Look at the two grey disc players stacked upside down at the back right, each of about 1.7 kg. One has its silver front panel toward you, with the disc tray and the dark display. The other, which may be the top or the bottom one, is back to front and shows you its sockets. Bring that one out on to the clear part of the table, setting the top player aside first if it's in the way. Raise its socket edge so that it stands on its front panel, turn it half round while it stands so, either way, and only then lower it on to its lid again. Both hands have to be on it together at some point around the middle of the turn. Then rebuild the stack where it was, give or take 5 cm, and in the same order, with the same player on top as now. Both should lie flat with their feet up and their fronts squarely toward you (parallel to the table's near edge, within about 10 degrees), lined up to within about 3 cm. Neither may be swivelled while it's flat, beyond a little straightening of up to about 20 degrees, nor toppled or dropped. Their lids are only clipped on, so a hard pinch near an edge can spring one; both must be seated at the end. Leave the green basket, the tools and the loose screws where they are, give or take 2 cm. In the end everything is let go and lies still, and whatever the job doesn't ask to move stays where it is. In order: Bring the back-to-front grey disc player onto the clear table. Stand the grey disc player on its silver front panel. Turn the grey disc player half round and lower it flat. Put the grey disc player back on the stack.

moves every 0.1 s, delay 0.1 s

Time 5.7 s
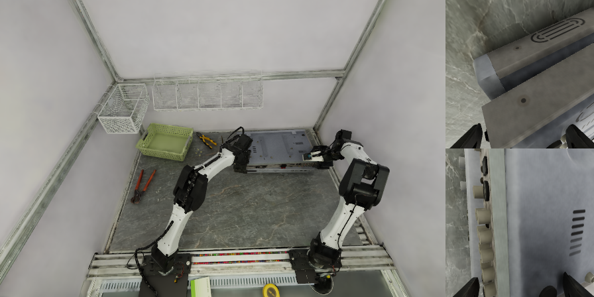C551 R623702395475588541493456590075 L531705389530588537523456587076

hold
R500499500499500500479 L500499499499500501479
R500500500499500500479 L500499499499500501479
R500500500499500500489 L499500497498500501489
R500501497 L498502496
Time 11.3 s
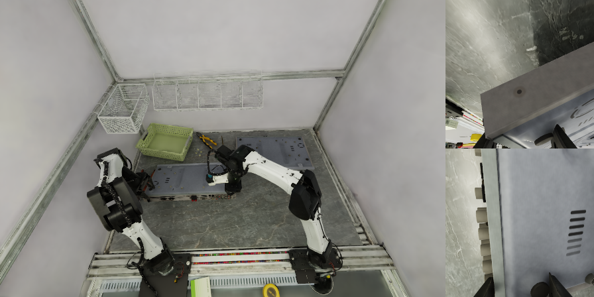C551 R508692347482598493495506600048 L417694342536593493523499597048

R501493500496500504490 L499500502500501503490
R501493500497500504490 L499500501500501503490
R501493500497500504490
R501494499498500503490 L498500501
R500494498 L498500501
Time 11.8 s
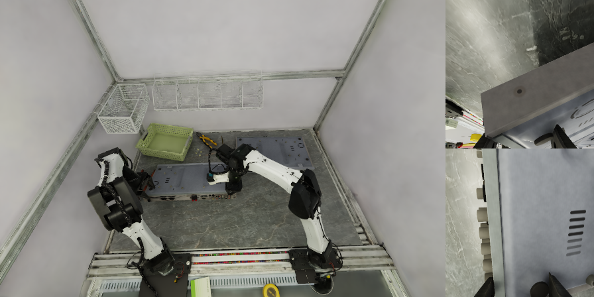C551 R509692347480598490494509599048 L417694342535593492523500597048

R500494498 L497500501
R500495498 L497500501
R500495498 L497500500
R500495498 L498500500
R500495498 L498500500
R500495498 L498500500
R500495498 L498500500
R500495498 L498500500
R500495498 L498500500
R500496498 L498500500
R500496498 L498500500
R500496498 L498500500
R500496498 L497504498499501501533
R500496499 L497507497497501501533
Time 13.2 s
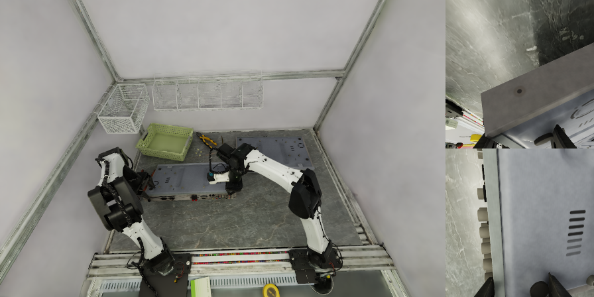C551 R509692347479597489494510599048 L417694342534593491523500597049

R500496498 L494503503500499502539
R500496498 L499496510503496498513
R500496499 L503495517508492497506
R500496499 L505494521513489498500
R500496499 L512492517520485499500
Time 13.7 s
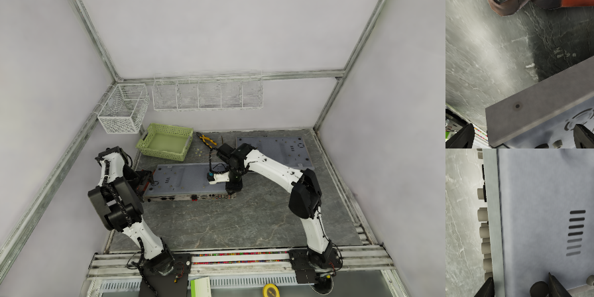C551 R509692347479597489494510599048 L412695344524597494527500596090

R500497499 L519489511525482500500
R500497500 L525487505530479500500
R499498501 L528486505533478500500
R499499502 L528490505535477500500
R499499502 L526491507536476500500
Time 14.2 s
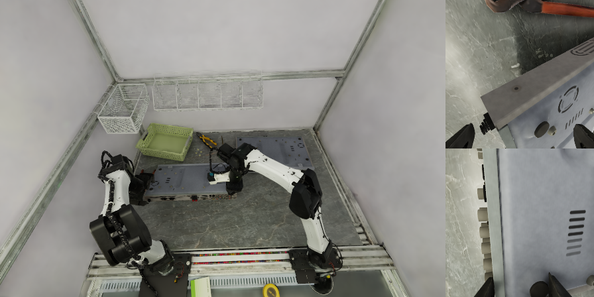C551 R509692346479597488495511599047 L417692341508597525513474596090

R499499502 L522493509537475501500
R499499502 L517493510538473503500
R499499502 L513491512540472504500
R499499503 L509487514542471505500
R499499503 L514479521547475503500
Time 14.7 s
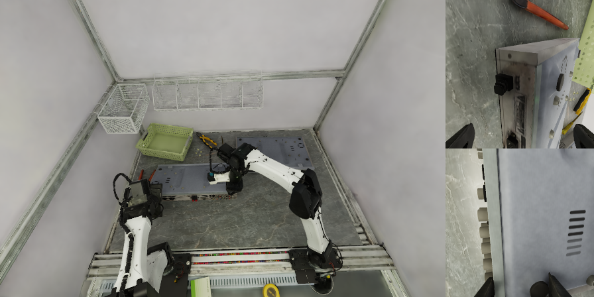C551 R509692346479597488495511599047 L427693338484577561499438578090

R499499502 L520472526551479501500
R499499502 L527478527547487498500
R499499502 L529483526542491495500
R499499503 L520498522528494495500
R499499502 L514511520517496496500
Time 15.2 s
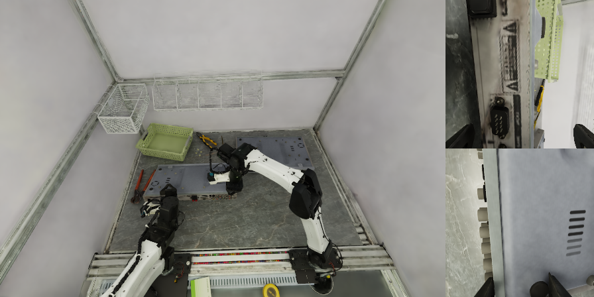C551 R509692346479597488495511599047 L440695343470541586504410544090

R499499502 L507510517510497495500
R499499502 L506505514507499494500
R499499502 L507493512508502493500
R499499502 L508490510508503492500
R499499502 L508495507505503493500
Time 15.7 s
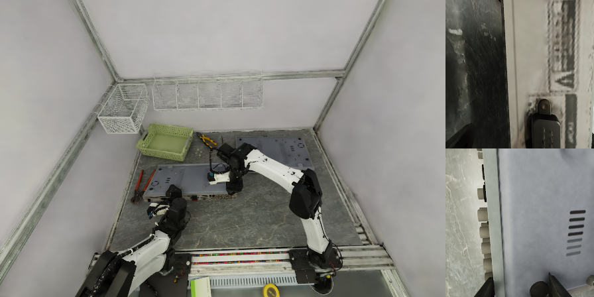C551 R509692346479597488495511599047 L440702346463537585505409541090

R499499502 L508498505503504494500
R499499502 L507500504502504494500
R499499502 L507500504502504494500
R499499502 L508501504502504495500
R499499502 L507502503501504496500
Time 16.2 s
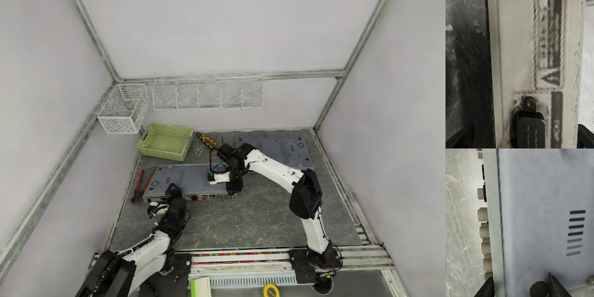C551 R509692346479597488495511599047 L441700347464534587503407538090

R500499502 L505503502500503497500
L503502500500502498500
hold
hold
hold
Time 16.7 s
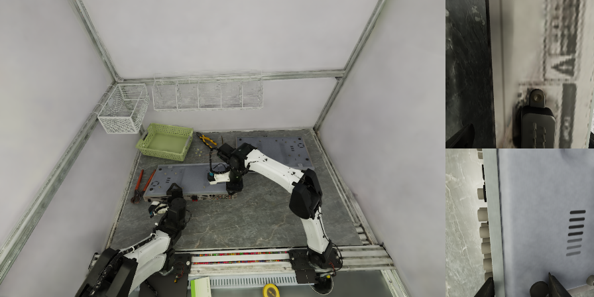C551 R509692347480597488495511599047 L442701348468535588501407537090

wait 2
L499500500500499500494
L499500500500499500494
L499500500500499500488
L499500500500499500488
L499500500499500501488
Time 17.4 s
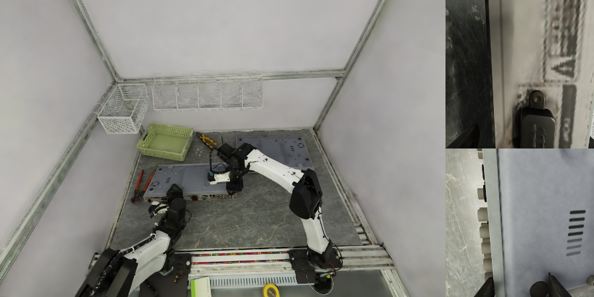C551 R509691347480597488495511599047 L443701348469535588501407537078

L499500500500500501488
L499500500499500501488
L499500500499500501488
L499500500500500501488
L500500500500500501488
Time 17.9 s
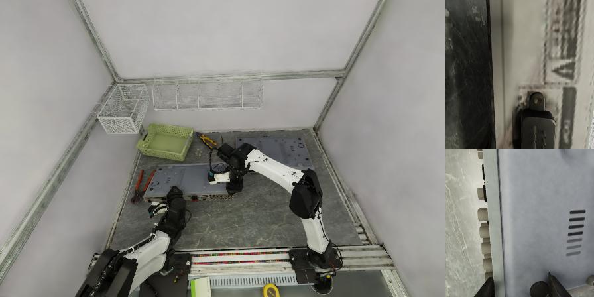C551 R509691347480597488495511599047 L442701348468535588500407537055

L500500500500500501488
L500501500499500501488
L500503499498500501488
L500505498497500501488
L499505498497500501488
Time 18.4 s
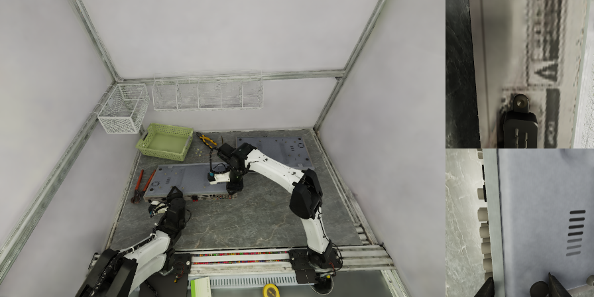C551 R510691347480597489494510599047 L442700348468533589500406535038

L499505498497500501494
L499505498497500501494
R503511495496499497532 L497493502501497500494
R508523491493497494532 L495482505504495499504
R506508497495495503523 L497472506502495496500
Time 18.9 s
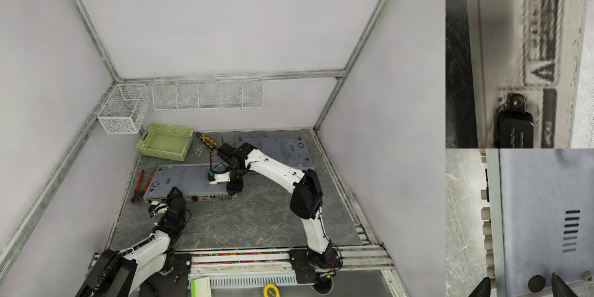C551 R509690346478597489493510599066 L442700348468535588501407537038

R505502505496495511500 L498464505499496495500
R517496510496497520500 L496447501487496497500
R528492514496500526500 L494433498478496499500
R530498517496501529500 L494424494467497502500
R523504521497500532500 L493423489461499504500
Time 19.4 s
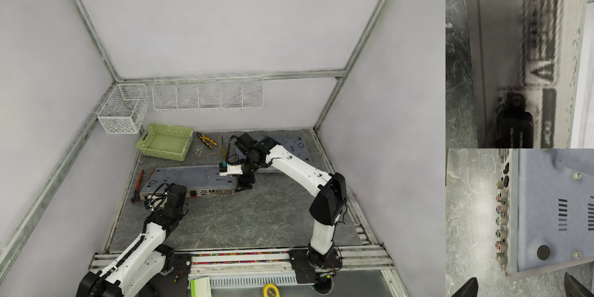C551 R517676348452587489490506599078 L442689347466556576499419559038

R514516524497499532500 L494432487457502506500
R510522527496499532500 L495440484456505507500
R505524532497501532500 L497449491459511509500
R503523535499503533500 L497454499462517510500
R497527530495507530500 L498460513474526510500
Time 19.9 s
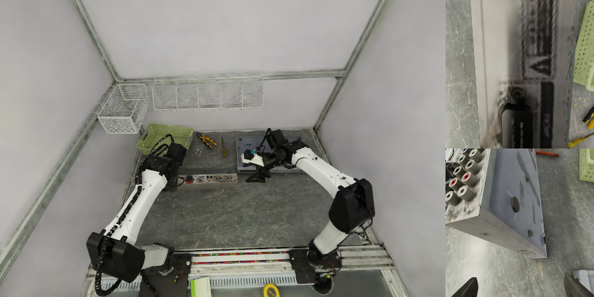C551 R526672355422562493492502600078 L441672345464588532499466594038

R492529526489510527500 L499463524484533510500
R473528516490510526500 L501464528497538508500
R457526510493510526500 L503462531505541506500
R442519501501508528500 L507463531507543505500
R428512493507506531500 L511464532507544506500
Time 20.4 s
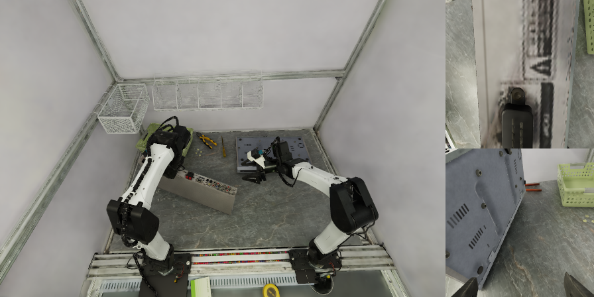C551 R522677361405530501502505600078 L444666353466592516541499591038

R420530485503505525500 L519466535508546506500
R415554478496506517500 L525467538509546506500
R416558473493506511500 L533466539512548505500
R426549475493506506500 L539464538514549504500
R450531490495510503500 L541461535517549502500
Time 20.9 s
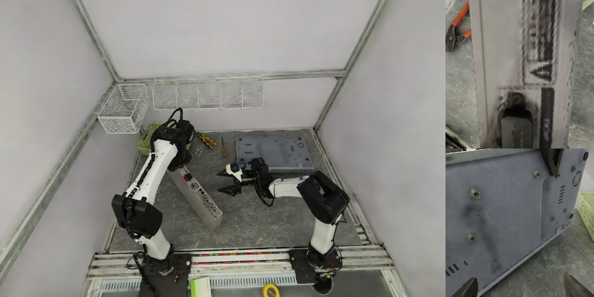C551 R492684347401511493493502600078 L451666362474593526581507558038

R464524503497512501500 L541458533518549501500
R464527505497511500500 L540456530520549501500
R461536500495508497500 L539454529521549500500
R465540500495507496500 L540453526523549499500
R472540506495507496500 L541452524524549498500
